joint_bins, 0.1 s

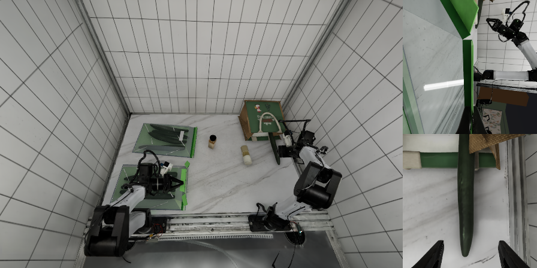R joints -28 93 62 -29 -13 -27, 364 -456 92, 53 -3 -85, 3 -100 5, 63. L joints -2 64 14 -5 74 -34, 170 135 101, 11 -97 -23, -1 -23 97, 1. Camera -137 67 909, 61 -4 -79, -2 -100 3

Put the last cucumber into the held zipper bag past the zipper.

128 128 128 128 129 128 175 128 128 128 128 128 128 0
